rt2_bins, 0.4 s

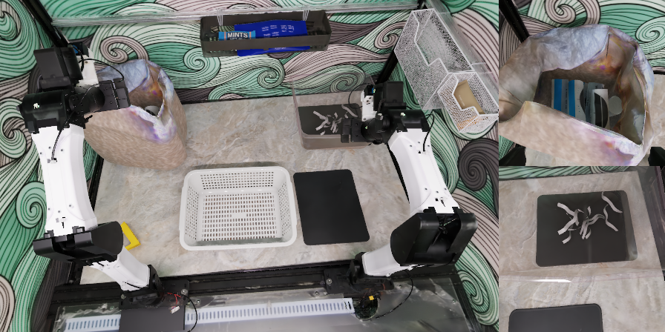R 383 -334 236, 52 -4 -85, -7 -100 0, 92. L 438 352 398, 76 8 -64, 11 -99 1, 92. Camera -88 15 919, 49 -2 -87, -7 -100 -2

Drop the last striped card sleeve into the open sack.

0 128 128 128 128 128 128 1 128 128 128 128 128 128 0
